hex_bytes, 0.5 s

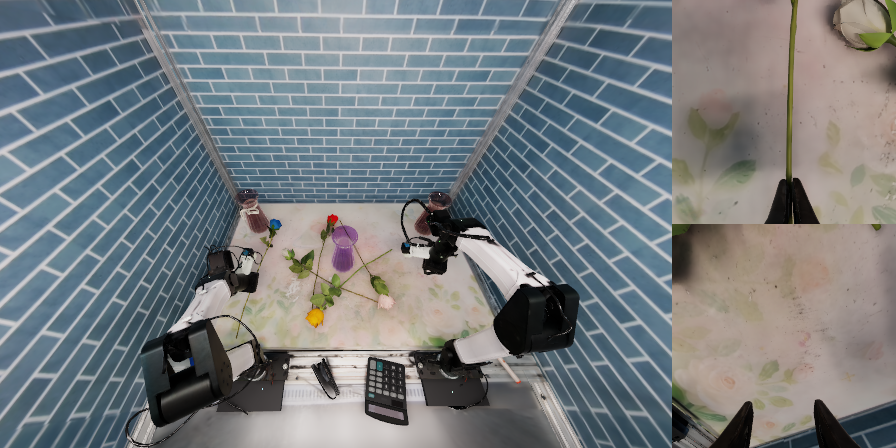R 346 662 348, 3 100 5, 38 -6 92, 43. L -316 736 328, 7 88 48, 99 -2 -12, 4. Camera 803, 1 77 64, 100 -1 0

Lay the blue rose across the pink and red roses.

7348857D58327E48D98648047FA7FD800800800FD6
